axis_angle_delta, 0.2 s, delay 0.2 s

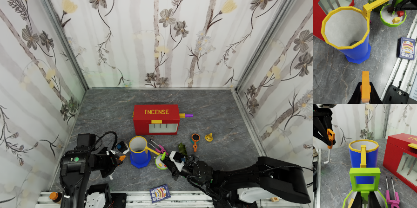R 147 28 152, 50 86 -12, 87 -50 0, 10. L 131 228 177, 30 -53 -79, -88 -47 -1, 13. Camera -123 75 891, 63 -2 -77, -1 -100 1

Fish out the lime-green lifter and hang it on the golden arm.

right position: 0.5 1.2 0.0; rotation: 0.28 -0.35 0.89 1.6; gripper: 0.5
left position: 0.0 0.0 0.0; rotation: -0.27 -0.26 0.93 0.1; gripper: 0.0
